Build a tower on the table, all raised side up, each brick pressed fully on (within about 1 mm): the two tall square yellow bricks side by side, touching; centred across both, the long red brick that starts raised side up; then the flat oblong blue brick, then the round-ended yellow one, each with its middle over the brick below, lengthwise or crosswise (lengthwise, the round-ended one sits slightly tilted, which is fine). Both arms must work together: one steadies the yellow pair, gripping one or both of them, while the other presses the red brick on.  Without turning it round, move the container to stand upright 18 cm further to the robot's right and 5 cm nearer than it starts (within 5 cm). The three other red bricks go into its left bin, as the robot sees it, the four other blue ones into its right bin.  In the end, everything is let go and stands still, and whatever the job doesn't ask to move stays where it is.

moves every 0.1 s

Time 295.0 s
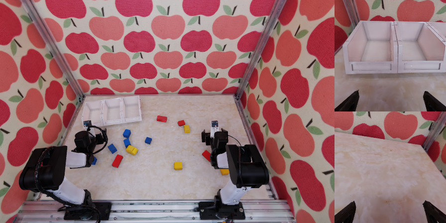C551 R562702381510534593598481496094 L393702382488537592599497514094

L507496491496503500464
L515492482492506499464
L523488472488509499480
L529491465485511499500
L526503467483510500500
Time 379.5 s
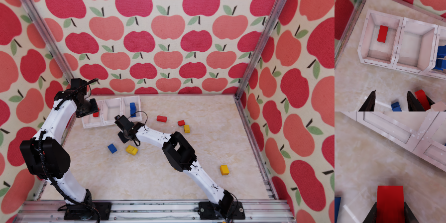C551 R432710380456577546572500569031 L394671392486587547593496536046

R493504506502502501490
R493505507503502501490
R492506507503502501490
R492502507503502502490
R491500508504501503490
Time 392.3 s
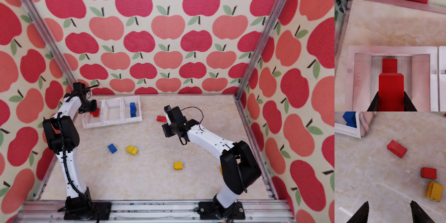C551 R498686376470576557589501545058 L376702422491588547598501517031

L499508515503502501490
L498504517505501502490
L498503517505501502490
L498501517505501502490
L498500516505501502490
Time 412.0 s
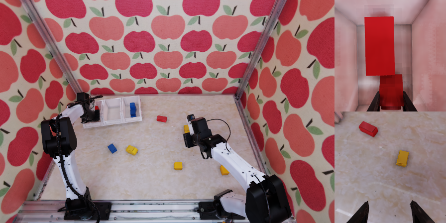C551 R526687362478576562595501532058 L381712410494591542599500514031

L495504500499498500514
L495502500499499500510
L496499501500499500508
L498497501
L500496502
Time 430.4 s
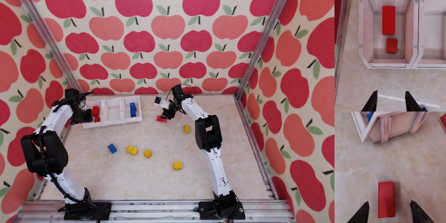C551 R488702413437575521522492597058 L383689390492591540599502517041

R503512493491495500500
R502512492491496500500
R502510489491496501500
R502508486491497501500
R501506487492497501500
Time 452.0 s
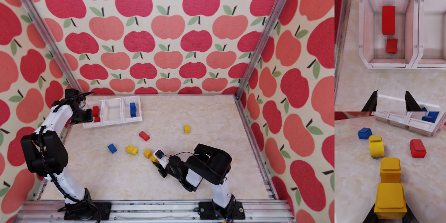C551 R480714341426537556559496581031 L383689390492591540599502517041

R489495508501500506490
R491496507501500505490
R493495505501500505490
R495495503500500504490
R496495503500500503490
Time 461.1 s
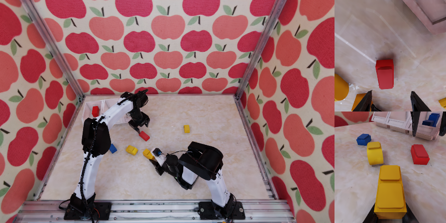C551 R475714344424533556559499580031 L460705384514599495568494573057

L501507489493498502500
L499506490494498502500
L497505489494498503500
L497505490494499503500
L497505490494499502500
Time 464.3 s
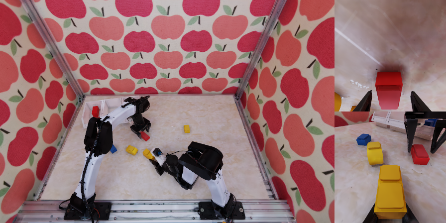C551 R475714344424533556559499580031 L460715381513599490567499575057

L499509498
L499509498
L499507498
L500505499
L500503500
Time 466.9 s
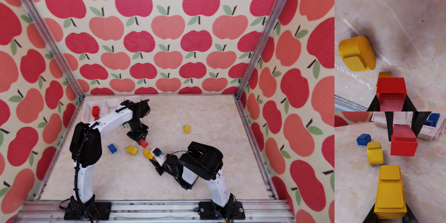C551 R475714344424533556559499580031 L460703359510598485563506577031

L512489475504497497490
L513490486506496496490
L514493493506496496490
L513497493505497496490
L512496494504498496490
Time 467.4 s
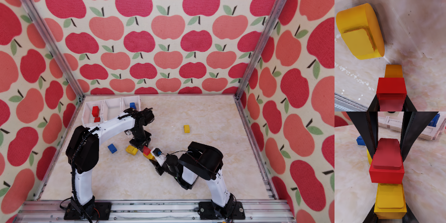C551 R475714344424533556559499580031 L465705351510598485562506579031

L511493496505498496490
L508490499505498496490
L508489499505499496490
L508490498504499497490
L508491497504499497490
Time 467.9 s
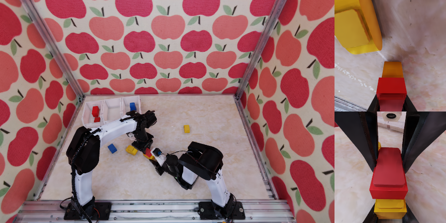C551 R475714344424533556559499580031 L468707350511599487561504579031

L508492496504500497490
L507493497503500497490
L504492498503500498490
L503492499503500498490
L501492499502500498490
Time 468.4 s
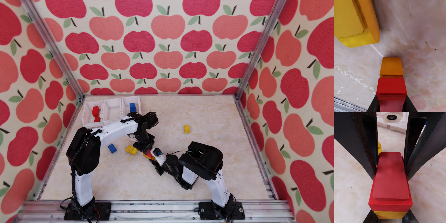C551 R475714344424533556559499580031 L470707349512599487561503579031

L501492500502500498490
L501492500502500498490
L500492500502500498490
L500492500502500498490
L501493500
L501494501
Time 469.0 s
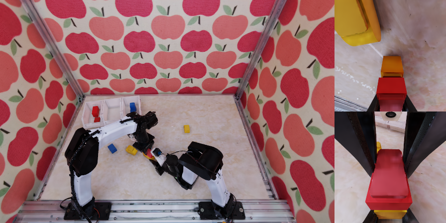C551 R475714344424533556559499580031 L469706348513599489561501580031

L501496501
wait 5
L500501500
L500502500
L500503500
L500503500
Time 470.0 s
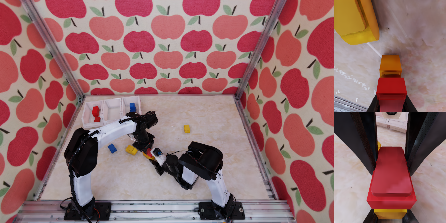C551 R475714344424533556559499580031 L470705349514599490561500580031

L500503500
L500503499
L499503499
L499504499
L499503499
L500502500
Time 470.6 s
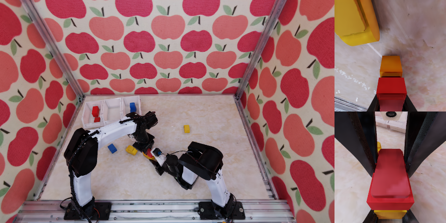C551 R475714344424533556559499580031 L470706349514599490561500580031

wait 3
L500502500
L500502500
L500502500
L500503499
L500503499
L499504499
L500503500
L500503500
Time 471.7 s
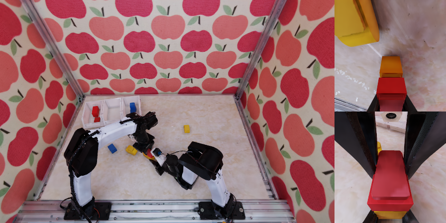C551 R475714344424533556559499580031 L470706349514599490561500579031

L500503500
L500503500
L499503500
L499503500
L499503500
L499502500
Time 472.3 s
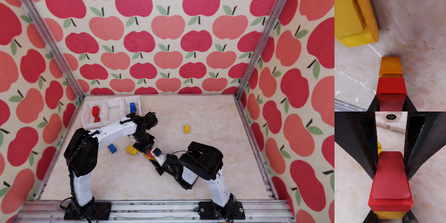C551 R475714344424533556559499580031 L470707349514599490561500579031

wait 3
L500497500
L500493500
L500493500
L500493500
L501494501
L501494501
L501495501
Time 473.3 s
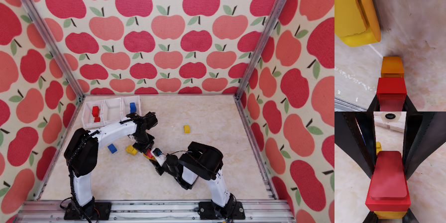C551 R475714344424533556559499580031 L469706348513599489561501579031

L501496501
L501497501
hold
L500499500
hold
L500500500
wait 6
L501501500
hold
hold
hold
L501502500
L501502500
L501503500
L501503500
L500504500
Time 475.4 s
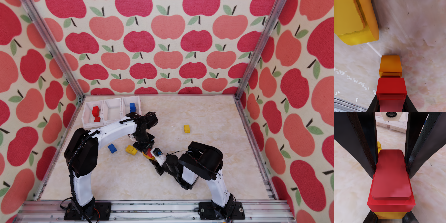C551 R475714344424533556559499580031 L470706349514599490561500580031

L499504500
L499505500
L499505499
L498505499
L498505499
L498505498
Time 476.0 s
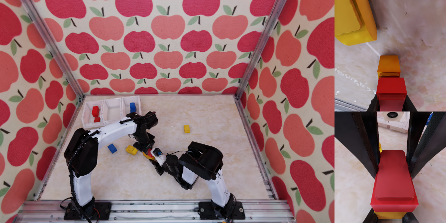C551 R475714344424533556559499580031 L470706349514599490561499580031

L498505498
L498504499
L499502500
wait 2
L500496500
L500492500
L500492500
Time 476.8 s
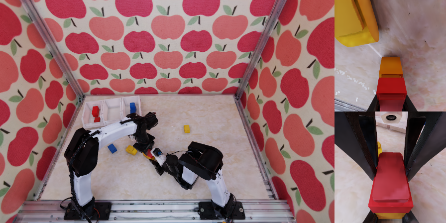C551 R475714344424533556559499580031 L470707348513599489561500580031

L500492500
L500493501
L500493501
L500495501
L500498500
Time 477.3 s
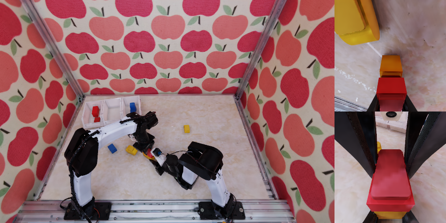C551 R475714344424533556559499580031 L470706348513599489561501580031

hold
hold
L500500501
hold
L500500501501499500490
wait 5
L500501500
hold
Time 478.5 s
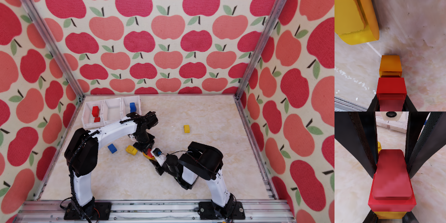C551 R475714344424533556559499580031 L470706349514599490560500580031

hold
L499501500
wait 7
L499500500
hold
hold
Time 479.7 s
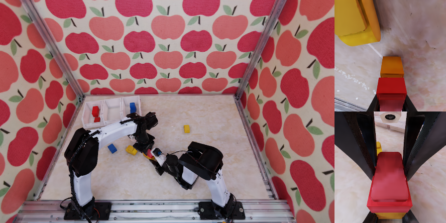C551 R475714344424533556559499580031 L470707348513599489560501580031

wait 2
L500495501
L500490500
L500490500
L500491501
L501492501
L501493502
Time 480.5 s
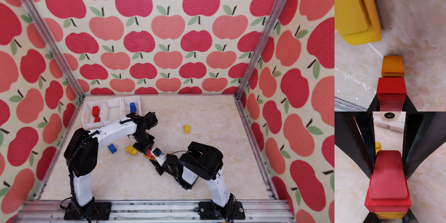C551 R475714344424533556559499580031 L470706348513599489560501580031

L501494502
L501494502
L501496501
L500499500
hold
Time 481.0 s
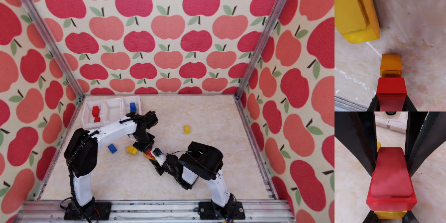C551 R475714344424533556559499580031 L470705348513599489560500580031

hold
L499501500
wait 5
L500502500
L499503500
L499503500
L499504500
L499504500
L500504500
L500503501
L500503501
L500503501
L500503501
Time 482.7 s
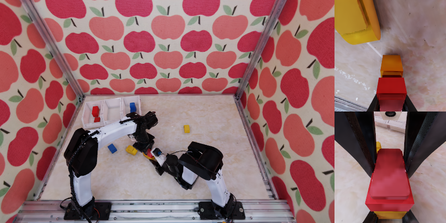C551 R475714344424533556559499580031 L470706348513599489560500580031

L500502501
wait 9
L499501500
hold
L499502500
hold
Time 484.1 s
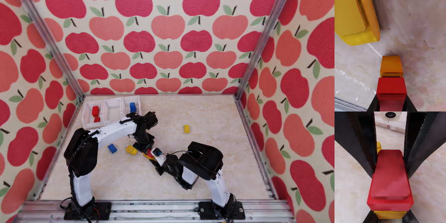C551 R475714344424533556559499580031 L470706348514599490560500580031

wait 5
L500501499
L501500499
hold
hold
L501500500
L501501500
hold
L501502500
L501503499
L501503499
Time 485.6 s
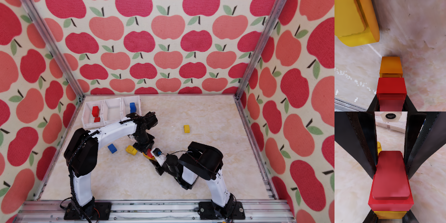C551 R475714344424533556559499580031 L470706349514599490560500580031

L501503499
L501502499
L501502499
L500502499
L500502499
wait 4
L500502500
L500502500
L500503500
L500504500
L500505500
L500506500
L500507499
L500509499
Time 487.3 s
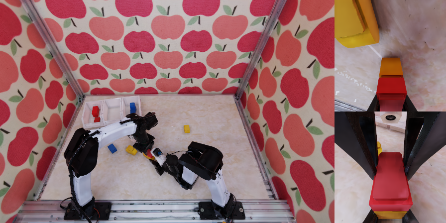C551 R475714344424533556559499580031 L470707349514599490560500580031

L500510499
L500512500
L500513500
L500513499
L500513499
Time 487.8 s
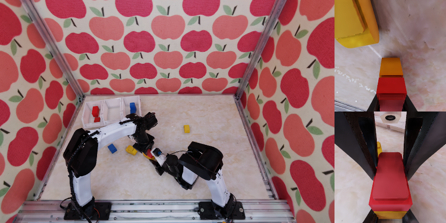C551 R475714344424533556559499580031 L470707349514599491560499580031

L499513498
L499513498
L499513498
L499513498
L499513499
L499513498
L499513498
L499513498
L499513499
L499513499
L499513498
L499513498
L499513498
L499514498
L499515498
L499516498
L499517499
L499517499
L500516499
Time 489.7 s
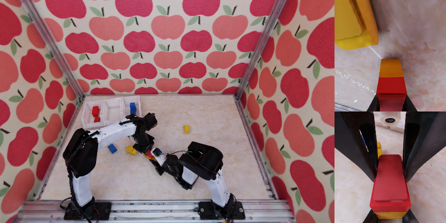C551 R475714344424533556559499580031 L470708349515599491560498580031

L500514500
L500514499
L500514499
L500514499
L499514499
L499514499
L499513498
L499514498
L499513498
L499513498
L499513498
L499514498
L499514498
L499513498
L499513498
L500511499
L500508499
L500505500498500501490
L501502501
L502499502
L503499501
L502499501
L502499501
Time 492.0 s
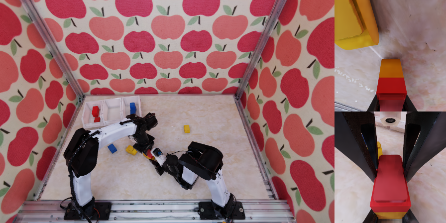C551 R475714344424533556559499580031 L470708349514599491560499580031

R500500500500500500526 L502499502500500500532
R500500500500500500526 L502499502500500500532
R500498500500500501519 L502498502500500499523
R498494501502499502500 L502495502
R497494501 L503494502
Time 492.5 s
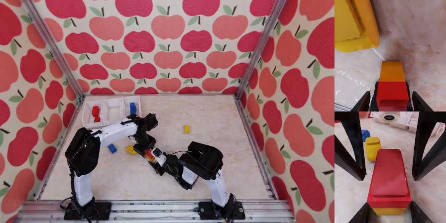C551 R476716344425536556560499580055 L470709349513599489560501580061

R497494501 L503494502
R498494501 L502494501
R498494501 L502496501
R498494501 L501496500
R498494501 L501497500
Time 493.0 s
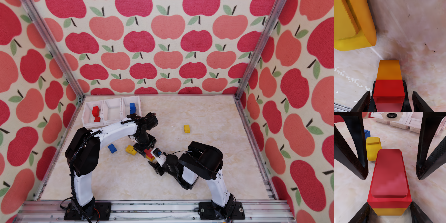C551 R476716344425536556559498581055 L470709349514599490560499580061

R498494501 L500497500
R498495501 L500497499
R498495501 L500498499
R498495501 L500498500
R499496501 L500498500
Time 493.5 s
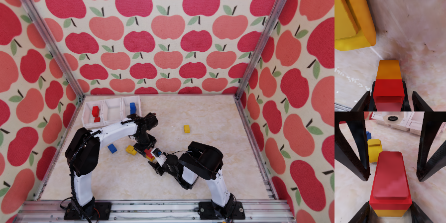C551 R476715344424534556559498581055 L470709349514599490560499580061

R499497501 L500498500
L500498499
hold
hold
hold
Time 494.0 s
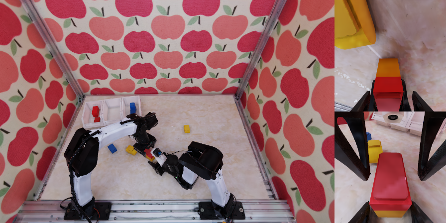C551 R476715344424534556559498581055 L470708349515599491560498580061

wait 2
R506497496 L495494502
R513494491 L492487504
R521490485499501500500 L484481507502501500500
R523484483 L477476511505501499500
R522482484499500499500 L465479511509503499500
R521488484496500496500 L458485510511504499500
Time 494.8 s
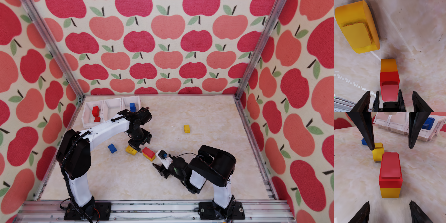C551 R483709338424532556559498581055 L463700352518598496560493580061

R521495484494500494500 L455494508511506501500
R516506488494500493500 L455499511511506502500
R512517492493500492500 L456501514512507504500
R508521494494500493500 L456502514511507505500
R506517496495500494500 L456503514509507506500
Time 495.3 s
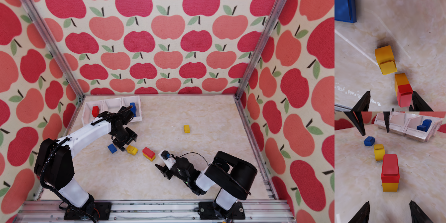C551 R486706336425535556559498581055 L445698354517598506563485576061

R505513496496500496500 L455505514507508508500
R505512497496500496500 L455507513505508509500
R504509497497500497500 L454511511502508510500
R503506498 L457512510500508510500
R501503498 L461513507498507509500
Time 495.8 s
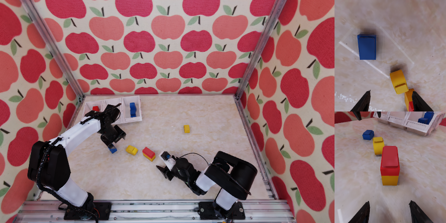C551 R488709335426539555559498581055 L429698358510599510568486572061

L467514504497507509500
L473518502495506508500
L478521501494505507500
L482522501493504506500
L484520501494503506500
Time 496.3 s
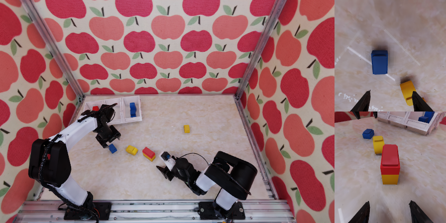C551 R488709335426540554559499581055 L422701359505600507572492569061

L486518500494503505500
L486516501495502505500
L486516501495502505500
L487516501495502505500
L489514501496501504500
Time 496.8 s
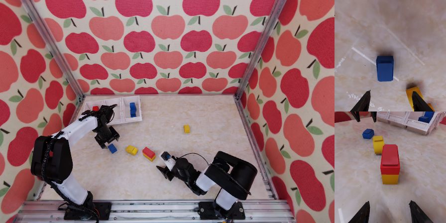C551 R488709335426540554559499581055 L419704359503600503574496567061

L491512501497501504500
L492510501497500503500
L493510501497500503500
L493510501497500503500
L493510501497500503500
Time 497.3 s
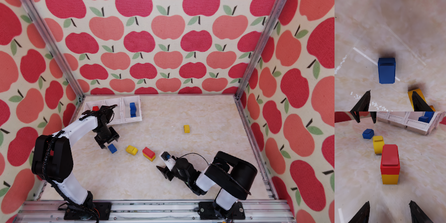C551 R488709335426540554559499581055 L418706359502600502574498567061

L495508501498500502500
L497504502
L499500502
hold
hold
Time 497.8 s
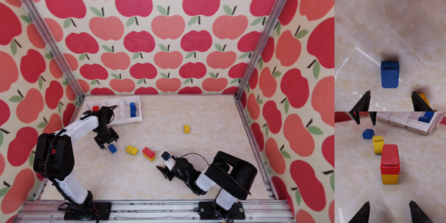C551 R488709335426540554559499581055 L417707359500600500575500567061

hold
L500508501
L500515501
L500520500
L500519497
L500516498
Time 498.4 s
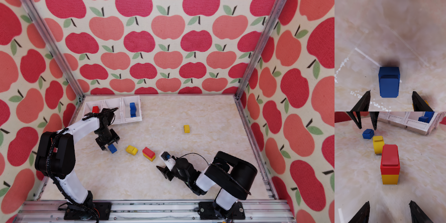C551 R488709335426540554559499581056 L417712360500600501574500567061

L500513499
L500513499
L500513498
L500513497
L500513497
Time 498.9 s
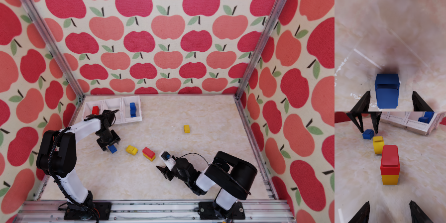C551 R488709335426539555559499581056 L417715361500600501574499567061

L500511497
L500508497
L500505496
L499504495
L499504494
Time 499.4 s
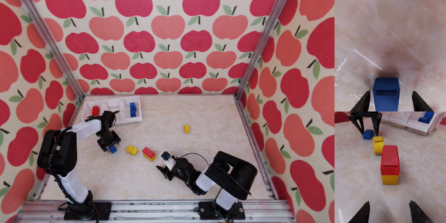C551 R488709335426539555559499581056 L417717361500600501574499567061

L499503495
L500501498
hold
hold
L500499500500501500460
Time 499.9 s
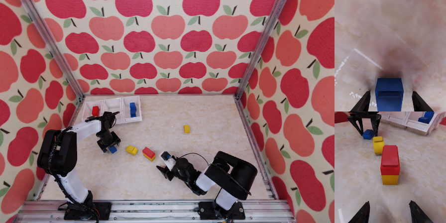C551 R488709335426539555559499581056 L416718360500600501574500567053

L500499500500501500460
L500499500500500500471
L500500499500500500485
L500500499500500500485
L500500499500500500485
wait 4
L503486499
L505473498
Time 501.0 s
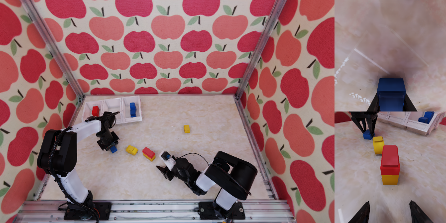C551 R488709335426539555559499581056 L416717359500600500575500566031

L521459495500497500490
L536447497502495500490
L545450495502494500490
L544459490500493500490
L536469487498491500490
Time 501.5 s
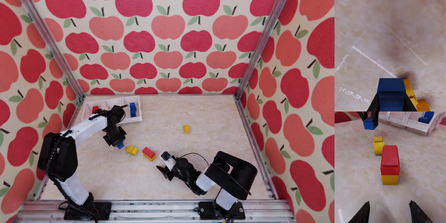C551 R488709335426539555559499581056 L431703359500600502574499567031

L535474487498491500490
L537475490499490500490
L539478491499491500490
L541482490499491500490
L541488489497491501490
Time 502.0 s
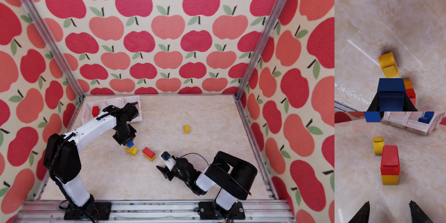C551 R488709335426539555559499581056 L446695355501600503570497572031

L540492489497491501490
L541495489497491501490
L540498488498491501490
L538500488498492501490
L526500492498493501490
